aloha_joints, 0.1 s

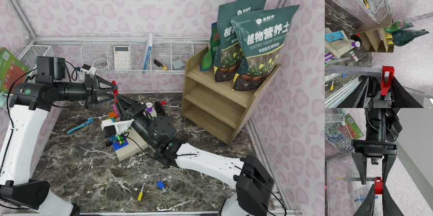R joints 57 89 68 42 9 -82, 294 89 432, 64 68 35, -8 -40 91, 15. L joints -10 91 118 -65 53 -49, 325 114 433, 33 -87 -37, -1 -40 92, 45. Camera -122 -55 879, 64 0 -77, -1 -100 -1
[-0.169, 1.585, 2.052, -1.137, 0.919, -0.852, 0.48, 0.993, 1.549, 1.183, 0.741, 0.163, -1.428, 0.15]

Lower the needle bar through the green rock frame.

[-0.170, 1.587, 2.062, -1.129, 0.927, -0.839, 0.48, 0.992, 1.547, 1.186, 0.715, 0.161, -1.409, 0.00]
